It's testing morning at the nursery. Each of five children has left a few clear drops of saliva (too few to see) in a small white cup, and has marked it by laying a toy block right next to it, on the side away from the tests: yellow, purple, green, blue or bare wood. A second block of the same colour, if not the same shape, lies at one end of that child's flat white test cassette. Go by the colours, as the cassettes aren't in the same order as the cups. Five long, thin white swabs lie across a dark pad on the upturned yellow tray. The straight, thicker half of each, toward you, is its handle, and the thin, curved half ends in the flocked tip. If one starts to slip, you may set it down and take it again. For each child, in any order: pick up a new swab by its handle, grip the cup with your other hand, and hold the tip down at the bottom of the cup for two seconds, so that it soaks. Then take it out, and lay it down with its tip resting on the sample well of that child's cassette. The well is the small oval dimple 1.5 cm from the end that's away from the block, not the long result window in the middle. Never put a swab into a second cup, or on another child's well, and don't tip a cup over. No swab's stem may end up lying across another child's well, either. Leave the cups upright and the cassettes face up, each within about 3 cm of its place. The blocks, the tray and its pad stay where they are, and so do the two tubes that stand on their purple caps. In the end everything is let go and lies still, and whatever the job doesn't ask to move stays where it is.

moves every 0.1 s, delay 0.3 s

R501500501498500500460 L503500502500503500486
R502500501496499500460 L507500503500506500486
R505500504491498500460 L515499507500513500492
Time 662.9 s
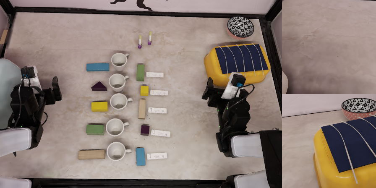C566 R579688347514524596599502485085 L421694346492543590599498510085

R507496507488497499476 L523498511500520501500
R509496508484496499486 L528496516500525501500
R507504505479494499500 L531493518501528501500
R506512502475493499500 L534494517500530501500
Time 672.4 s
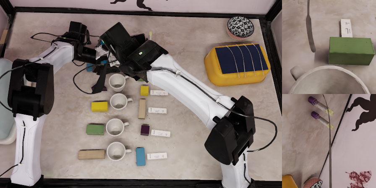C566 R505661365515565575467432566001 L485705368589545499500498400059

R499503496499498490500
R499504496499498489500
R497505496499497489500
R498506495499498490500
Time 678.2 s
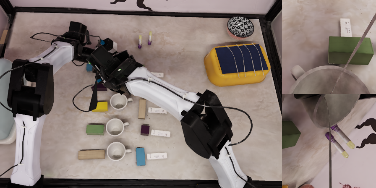C566 R498682365521562575450441563001 L485705368589546499500497400059

hold
hold
hold
hold
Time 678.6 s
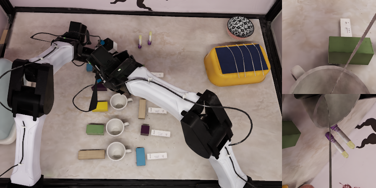C566 R498682365521562575450441563001 L485705368589546499500497400059

hold
hold
hold
hold
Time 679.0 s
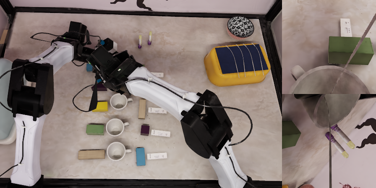C566 R498682365521562575450441563001 L485705368589546499500497400059

hold
hold
hold
hold
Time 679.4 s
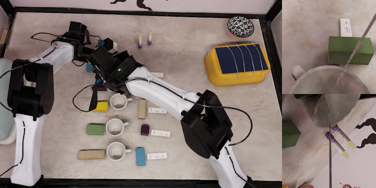C566 R498682365521562575450441563001 L485705368589546499500497400059

hold
hold
R500498500
R501496500
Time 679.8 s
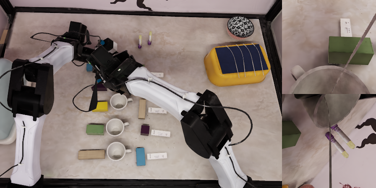C566 R498682365521562575450441563001 L485705368589546499500497400059

R503487500499500501500
R505479499
R507465500
R507453500501499503500
R505457500501499504500
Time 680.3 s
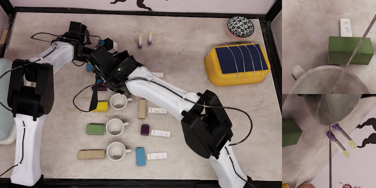C566 R498681364522563574449443564001 L485705368589546499500497400059

R509450500502499504500
R512444500502500504500
R511450501502500504500
R517451494500500508500
